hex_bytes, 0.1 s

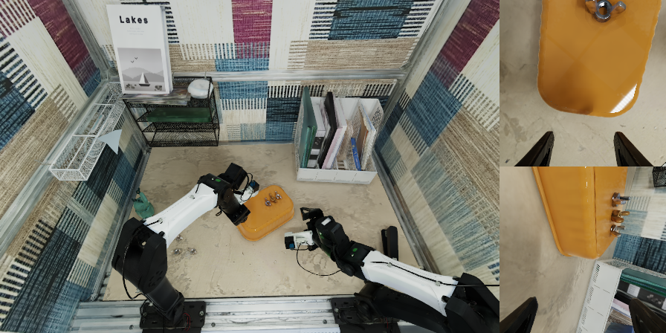R 188 792 376, -30 55 78, -20 -83 51, 88. L -52 771 398, 22 96 16, 65 -2 -76, 61. Camera 891, -1 78 62, 100 1 0

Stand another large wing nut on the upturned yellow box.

8008008008008008000116E97BD7A581E7F87B150A
